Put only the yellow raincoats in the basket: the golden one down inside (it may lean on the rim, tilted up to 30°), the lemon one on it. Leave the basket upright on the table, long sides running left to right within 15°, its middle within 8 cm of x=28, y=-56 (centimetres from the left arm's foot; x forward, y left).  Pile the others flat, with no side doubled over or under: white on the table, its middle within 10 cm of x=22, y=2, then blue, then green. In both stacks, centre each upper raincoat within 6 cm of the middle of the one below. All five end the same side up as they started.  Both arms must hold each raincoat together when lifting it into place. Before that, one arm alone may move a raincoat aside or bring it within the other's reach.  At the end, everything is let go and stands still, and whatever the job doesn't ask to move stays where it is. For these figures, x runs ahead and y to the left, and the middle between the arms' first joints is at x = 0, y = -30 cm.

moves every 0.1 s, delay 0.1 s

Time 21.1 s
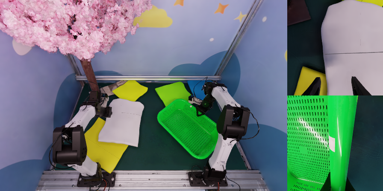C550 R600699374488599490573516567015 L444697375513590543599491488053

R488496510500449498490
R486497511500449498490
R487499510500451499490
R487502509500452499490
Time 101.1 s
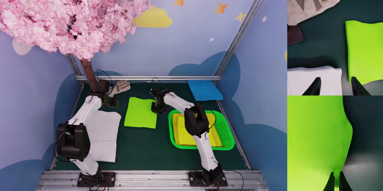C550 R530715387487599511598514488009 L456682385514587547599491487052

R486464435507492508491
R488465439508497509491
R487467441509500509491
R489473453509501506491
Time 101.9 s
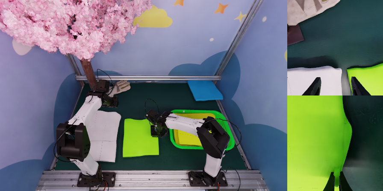C550 R528714343493599508600507502009 L456682385514587547599491487052

R502495503505502497491
R501494504504501499519
R500494504504501499519
R500493504503501500516
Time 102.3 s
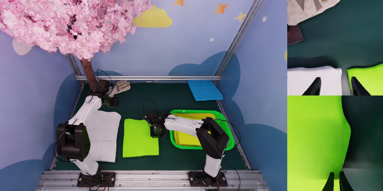C550 R530714343498599512600501502019 L456682385514587547599491487052

R494494503502501503500
R494494503502501503500
R494494503502501504500
R494494503502501503500
R494494503502500503500
R494494503502500504500
R494494503502500504500
R494494503502500503500
R494494503502500503500
R494494503502500504500
R494494503502500504500
R494494503502500503500
R494494503502500503500
R494494503502500503500
R494494503502500503500
R494494503502500503500
R494490503502500504525
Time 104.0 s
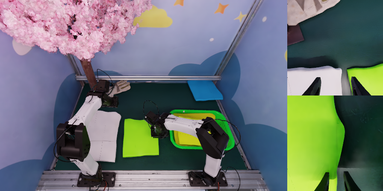C550 R531714343500599512600499501027 L456682385514587547599491487052

R494486503502500504525
R491474503502500505513
R491462502501500505500
R491445505502501506500
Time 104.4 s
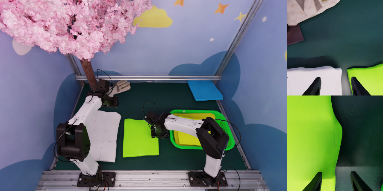C550 R531713343502599512600497501051 L456682385514587547599491487052

R493433507503502506500
R502422509505504506500
R513414511506507506500
R525408516507510505500
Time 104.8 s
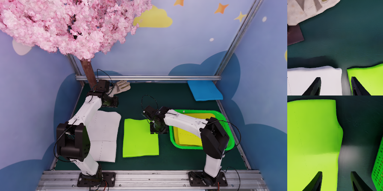C550 R529701345503599512600497501051 L456682385514587547599491487052

R535405522509514504500
R546416527511517503500
R553429527511519501500
R563448531513522500500
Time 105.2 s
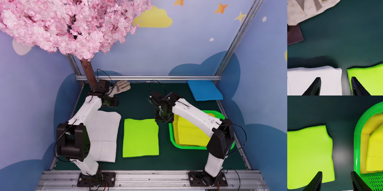C550 R538680354503598518599499486051 L456682385514587547599491487052

R567459537515524501500
R570467542517526501500
R570470545519527501500
R568473547521527500500
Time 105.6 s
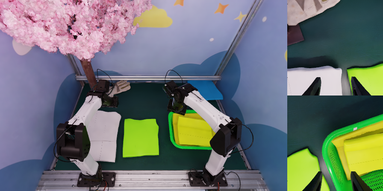C550 R559675366513597522592496461051 L456682385514587547599491487052

R566474549522526500500
R566476551523526500500
R566478554522527499500
R566479557523527499500
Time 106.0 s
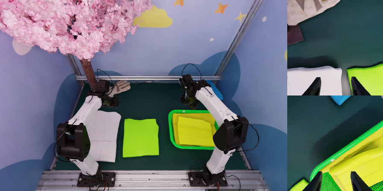C550 R581675379524593528577500437051 L456682385514587547599491487052

R565475559524527498500
R566471559526527498500
R568467559527528497500
R567472556526528496500
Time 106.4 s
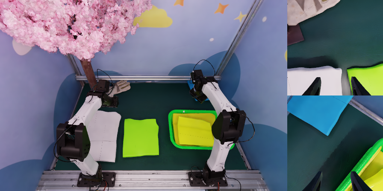C550 R600677393534589530560505420051 L456682385514587547599491487052

R566476554525527496500
R559491547522525496500
R554502542520523497500
R547518536518520497500
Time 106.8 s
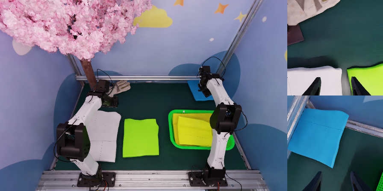C550 R620680409546583532536515408051 L456682385514587547599491487052

R544526536518519497500
R539525534518517496500
R536522533517515496500
R529504529517512496500
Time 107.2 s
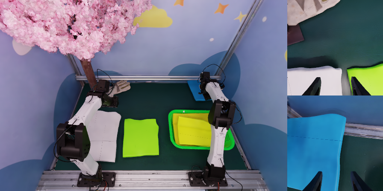C550 R632699416553581526519518404051 L456682385514587547599491487052

R524487527517509496500
R517470522516506496500
R513462519515504497500
R510463516513503497500
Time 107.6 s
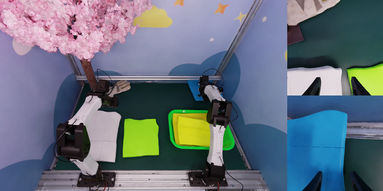C550 R637711421556579524511522403051 L456682385514587547599491487052

R510466513512503497500
R509467512511502497500
R509468511511502497500
R508469510509502498500
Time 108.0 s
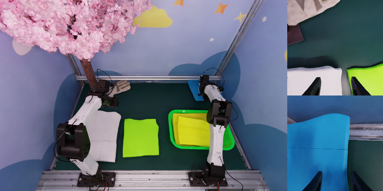C550 R638710422557578526511525404051 L456682385514587547599491487052

R506471508508502498500
R504475505506501499500
R500485500
R499491499
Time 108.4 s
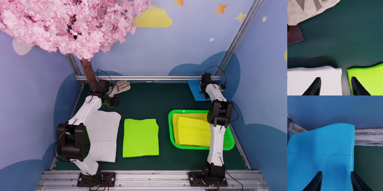C550 R640704425559575530509531405051 L456682385514587547599491487052

R499495498
R499500498
R499503498
R499504498
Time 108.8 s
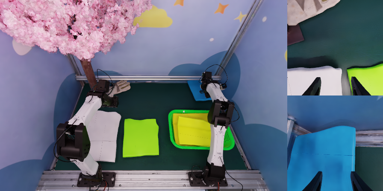C550 R640702425559574532509533406051 L456682385514587547599491487052

R499504498
R499504498
R499504498
R499503499
R499503499
R499502500
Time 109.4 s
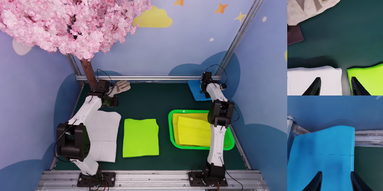C550 R640702424559575531509532406051 L456682385514587547599491487052

R499502500
R499502500
R498504498499501500500
R497507496498501500500
R496514492496503500500
R494521487493505499500
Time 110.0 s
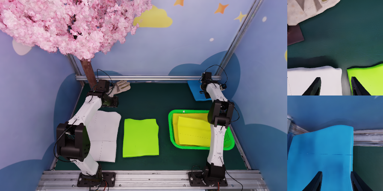C550 R640703424559575530508531405051 L456682385514587547599491487052

R494528486492505499500
R496535485491505498500
R495540489492503498500
R495544492492502499500
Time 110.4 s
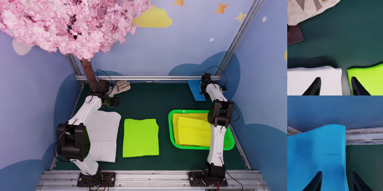C550 R640705420560576525504528404051 L456682385514587547599491487052

R496542496494501499500
R498539499495501498500
R498532499496500498500
R498527500497500498500
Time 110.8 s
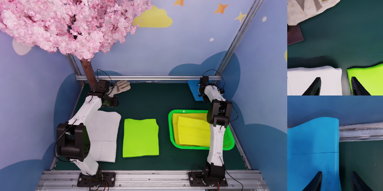C550 R639712418560577521502524403051 L456682385514587547599491487052

R497523500497500498500
R498521500497500498500
R498520500497500498500
R497520500497500498500
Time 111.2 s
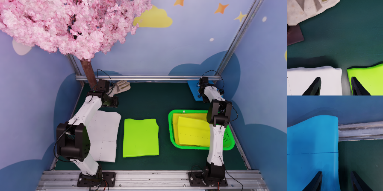C550 R639713418560577521502524403051 L456682385514587547599491487052

R497520500497500498460
R497521499497500498460
R497519499497500499467
R498515497497500500487
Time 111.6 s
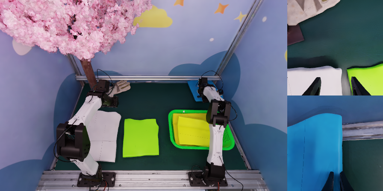C550 R639714419562576521503525403011 L456682385514587547599491487052

R498515496496499502491
R498515496496499502491
R498514496497499502491
R498513496497499503491
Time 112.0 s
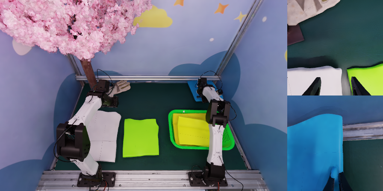C550 R639715419563575521503525403010 L456682385514587547599491487052

R498512496497499503491
R498512496497499503491
R497512497497499503491
R497512497497499503491
R497512497497499503491
R497512497497499503491
R497512497497499503491
R497512497497499503491
R498512497497499503491
R498512497497499503491
R497512497497499503491
R497512497497499503491
R497508498498499503491
R497505499
R496495503500499502491
R496484507503499501491
R489476507504499501491
R480468507505498500491
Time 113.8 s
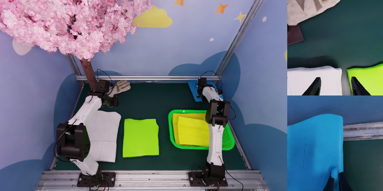C550 R639715419563575520503524403010 L456682385514587547599491487052

R461466501504495500491
R445464495502492500491
R429464487500488500491
R420464483499486501491
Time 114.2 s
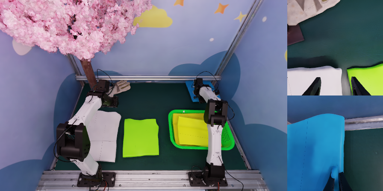C550 R630715418563575521506522403009 L456682385514587547599491487052

R419464484500484501491
R423464487501482501491
R425464492503478502491
R425464497505473502491
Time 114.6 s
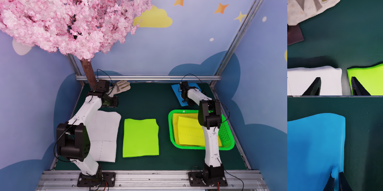C550 R605714411560576525523514404009 L456682385514587547599491487052

R422464503506469503491
R418464507507466504491
R415464511508464505491
R413464511508463506491
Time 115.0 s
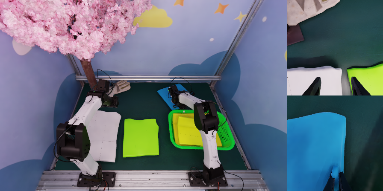C550 R586714407553577536546510412009 L456682385514587547599491487052

R412464511508462506491 L501500501
R410464511507461507491 L502501502
R408464512507459507491 L509506510499501500500
R406464512506457507491 L516510519
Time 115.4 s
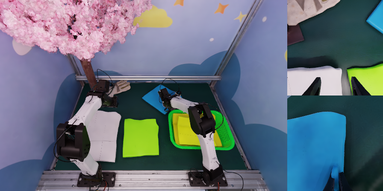C550 R561714407534578553575510435009 L456682385514587547599491487052

R414467513506458506491 L531519536498502500500
R420469513506460506491 L543523550
R441477514506468504491 L552526560500502500500
R460485513506476501491 L554527562500502500500
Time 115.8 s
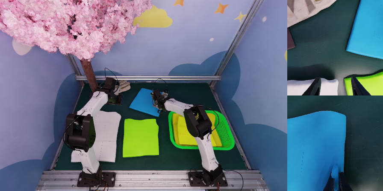C550 R539714407512580559593511466009 L464689395515589543599491485052

R480492510505484499491 L548525558
R490499507503489498491 L543523551499500500500
R493501504503492499491 L531519533
R496504503502494499491 L523515521
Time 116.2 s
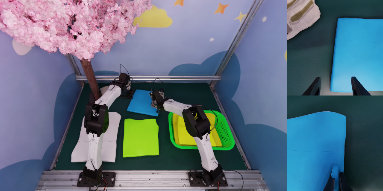C550 R536714409507578562597509478009 L479697414516588544598490483052

R496503502501495500491 L512511506497500502500
R497503501500496500491 L507507501497500502500
R497504500500496500491 L506506499
R497503500500497500491 L506507499
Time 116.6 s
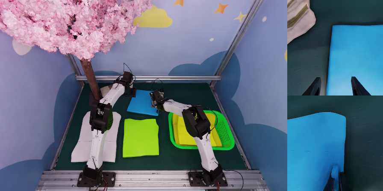C550 R535714410506577564598509480009 L482698418515589543598491484052

R497503500500497500491 L506509500
R497504500499497501491 L507509500
R497504500499497501491 L506508500
R497504499499497501491 L504504499
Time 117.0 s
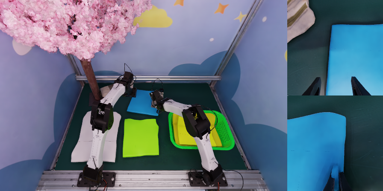C550 R535714410506577564598509481009 L483700418515590542598491484052

R497503499500497501491
R497503499500497501491 L499497501
R498503499499497500491 L499497502
R498503499 L499498501
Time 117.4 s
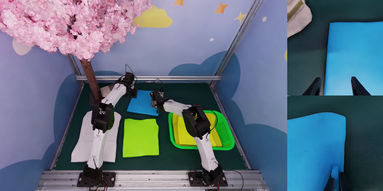C550 R535714410506576564598509481009 L484701417515590541598492483052

R498503499 L499498501
R498503499
R498503499
R498503499 L498503501
R498503499499497501491 L498507501
R497503499 L495517501
R497503499 L493528502
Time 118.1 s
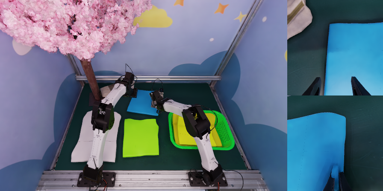C550 R535714410506576564598509481009 L484700418515590542598492483052

R497503498499497500491 L491537501
R497503499499497500491 L489536504
R498503499 L490532506
R498503499 L492530506
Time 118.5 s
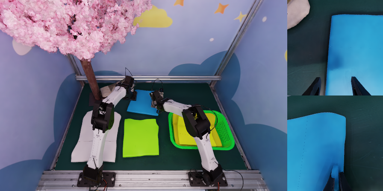C550 R535714410506576564598509481009 L482709417514590541598492484052

R498503499499497501491 L495527504
R498503499499497501491 L497524503
R498503499499497501491 L497519502
R497503498499497500491 L496516501
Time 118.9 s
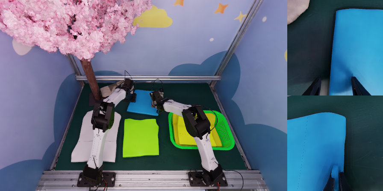C550 R535714410506576564598509481009 L481715418514590542598492484052

R497503498499497500491 L496514499
R497503498499497501491 L495514497
R498503499 L495514496
R498503499 L495514496
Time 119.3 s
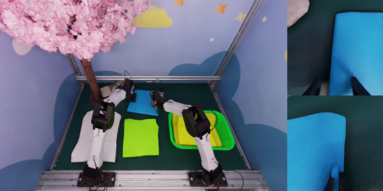C550 R535714410506576564598509481009 L482715419515589544598492484052

R497503498 L495514495498501500460
R497503498499497501491 L495514494497501500460
R497503498499497500491 L493514493496500502467
R498503498 L489515491495498504487
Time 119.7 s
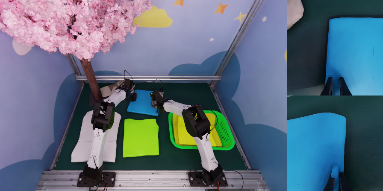C550 R535714410505576565598509481009 L484715421520587546597488480012

R498503498 L487515491494497504492
R498503498498497500491 L487515491494496504492
R498503498 L488514491494496504492
R498503498 L487514491494496504492
R498503498 L487514491494496504492
R498503498 L488514491494496504492
R498503498 L488514491494496504492
R498503498 L487514491494496504492
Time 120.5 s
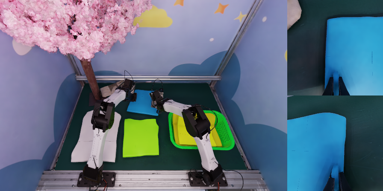C550 R535714410505576565598509482009 L484715421520587546597489478009

R498503498 L487514491494496503492
R497503497 L487514491494496503492
R497503497 L488515491494496503492
R498503497 L488514491494496503492
R499503498 L488514491494496503492
R499503498 L488514491494496503492
R499503497 L488514491494496503492
R499503497 L488514491494496503492
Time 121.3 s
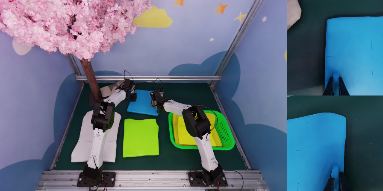C550 R535714411505576565598509483009 L484715421520587546597489478009

R499503497 L500500500500500500492
R499503497
R499503497
R498503497
R498501497499500501491 L499499498
R498498498499500502491 L498496496499498499492
R496491498499499504491 L499488493499496498492
R494485499499499506491 L499480491498495496492
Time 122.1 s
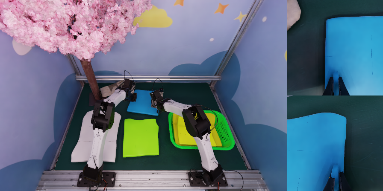C550 R535714411505576565598509483009 L484715421520586546597489477009

R490474500500499508491 L502468489498494494492
R487463500500500510491 L506456489498494492492
R484445500501500511491 L508439490498495491492
R482428500503501512491 L511423492500496490492
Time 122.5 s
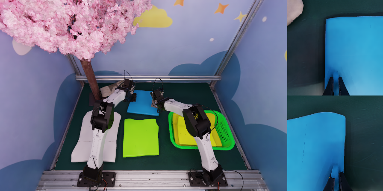C550 R534714410502578562598510485009 L483714418519588543598488482009

R476413496506503512491 L506409490503497490492
R469398493510503512491 L500402486506498489492
R454397481512502513491 L482410473507497490492
R444401471513502513491 L466421463508497492492
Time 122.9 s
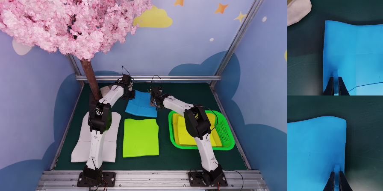C550 R528707406497583556598513486009 L481700413521590538598483486009

R440416462513502513491 L451440455508496494492
R441429460513503514491 L446452455510496495492
R444435461513505514491 L446459458512498496492
R446436463514507515491 L448461461514499496492
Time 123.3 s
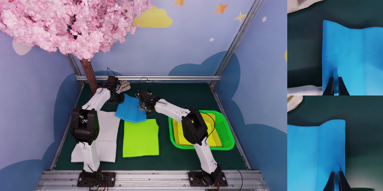C550 R506700390487583554598519494009 L463692394521591535598480495009

R446435465515508516491 L449460464516500497492
R444434467515508517491 L449461465516501497492
R441435468515508518491 L448462465516501498492
R439442467513507518491 L447464464516501499492
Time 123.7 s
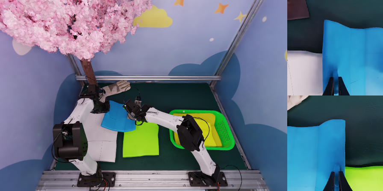C550 R488697374480581555597526497009 L443690375520591536597478501009

R440454464511506516491 L448468462515502500492
R442462462509506515491 L449471461514503501492
R449468467508506513491 L454480466513504501492
R455470471508507512491 L459489471513505502492
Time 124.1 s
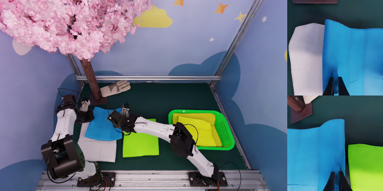C550 R467696359472577557594534501009 L423688358519590539597476507009

R471479482508507509491 L470501483513506504492
R483486490509508505491 L477509493514507506492
R495489501509508502491 L483511505514508508492
R498489508510508501491 L485512511514507510492
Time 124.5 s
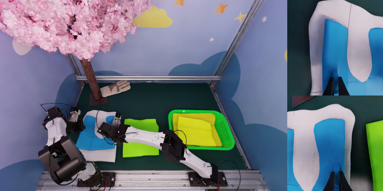C550 R458705348472579555595531503009 L411696346519590539597476508009

R500484512510508501491 L488511515513506510492
R501482513510508501491 L489514516511505510492
R502487513509507500491 L489511516510504510492
R503491512508507500491 L489508516509503510492
